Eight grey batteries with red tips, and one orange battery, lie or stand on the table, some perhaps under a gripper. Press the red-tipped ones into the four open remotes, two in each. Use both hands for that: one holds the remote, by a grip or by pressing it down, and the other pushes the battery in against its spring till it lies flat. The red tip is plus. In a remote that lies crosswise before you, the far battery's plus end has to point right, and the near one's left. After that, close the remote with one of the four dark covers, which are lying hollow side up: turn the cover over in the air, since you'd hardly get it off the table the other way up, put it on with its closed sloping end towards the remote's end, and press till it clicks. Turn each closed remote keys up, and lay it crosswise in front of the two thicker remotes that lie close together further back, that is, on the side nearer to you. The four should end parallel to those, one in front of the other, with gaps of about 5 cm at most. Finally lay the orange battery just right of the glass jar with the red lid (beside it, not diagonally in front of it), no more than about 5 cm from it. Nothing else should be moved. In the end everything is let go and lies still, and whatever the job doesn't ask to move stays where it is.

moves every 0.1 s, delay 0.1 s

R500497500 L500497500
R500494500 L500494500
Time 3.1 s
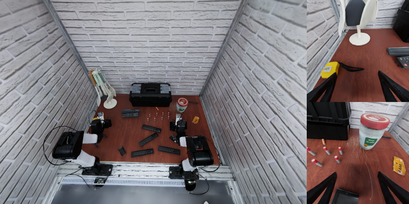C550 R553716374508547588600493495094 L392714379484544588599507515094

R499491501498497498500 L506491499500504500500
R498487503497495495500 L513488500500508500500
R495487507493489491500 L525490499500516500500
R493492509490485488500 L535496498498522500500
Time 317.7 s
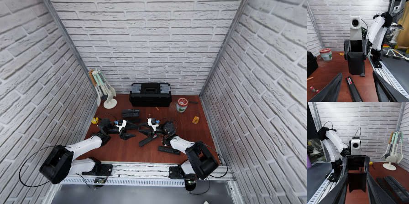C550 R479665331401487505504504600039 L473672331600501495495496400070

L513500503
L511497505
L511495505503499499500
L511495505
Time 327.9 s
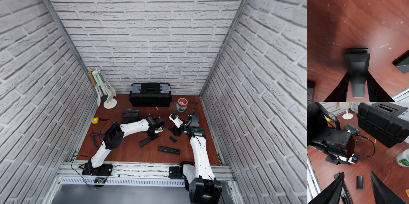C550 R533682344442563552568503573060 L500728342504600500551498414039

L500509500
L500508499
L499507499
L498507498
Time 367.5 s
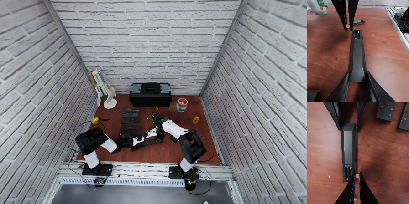C550 R507720339476597501479493598009 L482730329584551516520497402040

R507512489497499495491 L497500502500497499490
R507512489497499496491 L497500502499497500490
R507511489496500496491 L497500501499497500490
R507509489496500496491 L497500501499497500490
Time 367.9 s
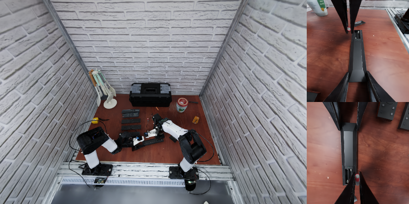C550 R507721339476597502479492597009 L483730329585550517521498402040

R507508489496500496491 L497500501
R507508489496500496491 L497500501
R507508489495500496491 L497500501
R506506490496500496491 L498500501
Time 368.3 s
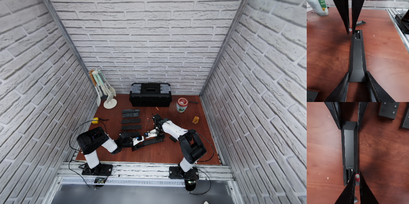C550 R508722338477597502478493597009 L482730329585550518522497403040

R505504492497500497491
R504504493497500497491
R503503495497500498491
R501502498
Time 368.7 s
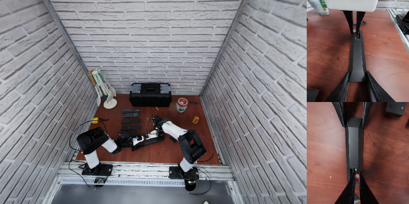C550 R508723336479598500478495597009 L482730329584550518523497403040

hold
hold
R499498502
R498498502
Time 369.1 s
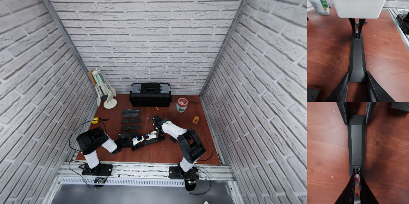C550 R509724335480598498478498598009 L482730330584551519524497403040

R498498502
R498498502
R498498502
R498498502
R499498502
hold
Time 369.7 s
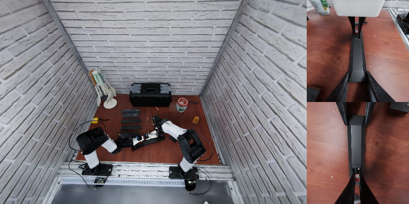C550 R509724336480598498478497598009 L482730330584551519524497403041

hold
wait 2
R498499499500500504491 L500500500500500503490
R497498497499500508491 L500501500499500505490
R497497497499500508491 L500501500499500504490
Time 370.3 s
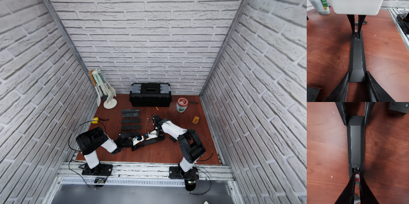C550 R508723336479598498478497598009 L482730330583552519524497403041

R497497497499500506491
R498497498500500505491 L502500500
R499497498501499504491 L502500499
R500497498501499503491 L502500500
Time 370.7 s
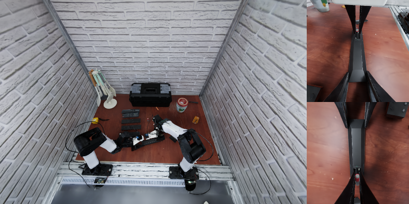C550 R508723335476597496479498598009 L481730330582554518524496403041

R500497499501499503491 L502500500
R500498499
hold
hold
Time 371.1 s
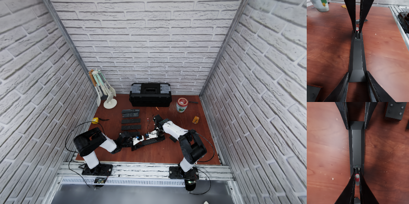C550 R508723335473596497478497598009 L481730330582554518524496403041

hold
hold
hold
R501505498499500500491
R501510496497500501491
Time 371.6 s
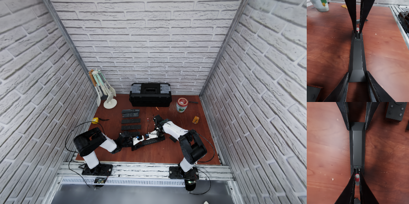C550 R507723335473596497478497597009 L481730330582554518524496403041

R502511496496500501491
R501511497496500500491
R500509498497499499491
R500509497497499499491
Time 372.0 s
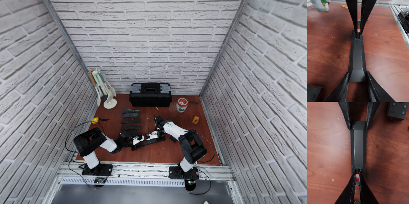C550 R508724334471596496478498598009 L482730330582554518524497403041

R500508497497499498514
R500508497497500498511
R500508497497500498509
R501508497497500498500
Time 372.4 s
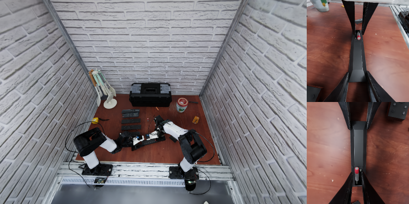C550 R508724334471596495478498597020 L482730330582554519524497403041

R501506498497500499500
R500503499
R492497499498500505500
R485491499497500511500
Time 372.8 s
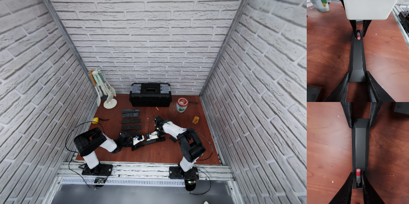C550 R508726334472596493478501597020 L482730330582554519524497403041

R482491499497500513500
R483492500497500513500
R485494500498500512500
R487496500498501511500
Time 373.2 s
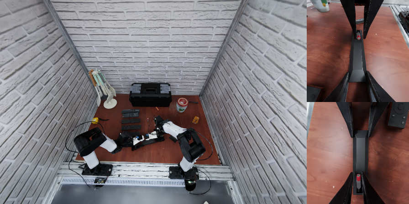C550 R504725333463592490477502597020 L482730330582554519524497403041

R489498499498501509500
R493501499498501506500
R496502500499501504500
R499503500
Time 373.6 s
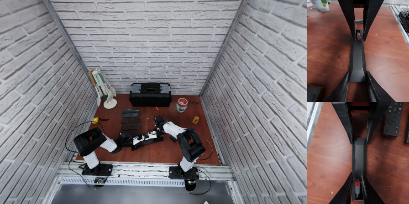C550 R501724332456589488476501597020 L482730330582554519524497403041

hold
hold
hold
hold
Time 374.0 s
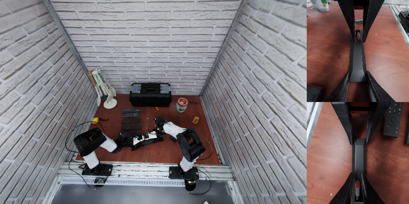C550 R501724332455588489477501597020 L482730330582554519524497403041

hold
hold
hold
hold
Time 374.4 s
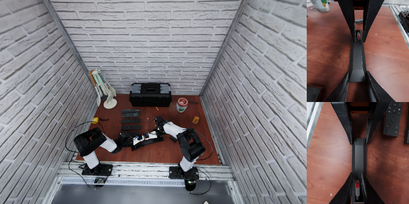C550 R501725332454588488477501597020 L482730330582554519524497403041

R500501500500500500486
R500502500500500500486
R501503500500500500494
R503503501
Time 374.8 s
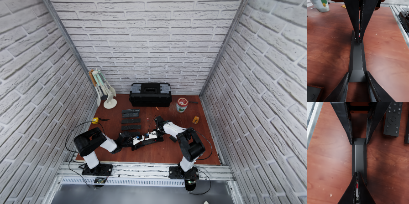C550 R501725332454588488477501597003 L482730330582554519524497403041

R507502502
R511501503
R514501503
R515501502
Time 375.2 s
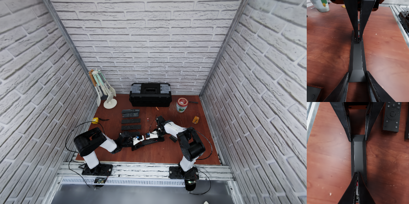C550 R503726334454588489480502598003 L482730330582554519524497403041

R515502501
R515504500500497499500
R514507497499497496500
R512508495499498493500
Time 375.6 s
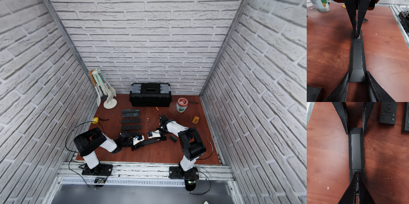C550 R508727336453588490481501598003 L482730330582554519524497403041

R513511492498497492500
R516514491497498490500
R499504491499497496500
R482493492500497501500
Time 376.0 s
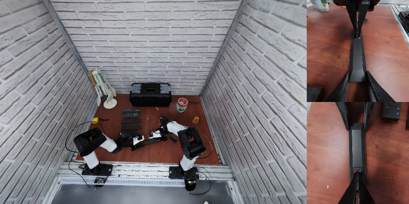C550 R509728335455589489480502598003 L482730330582554519524497403041

R485488493
R488483494500497501500
R501482502
R509482509
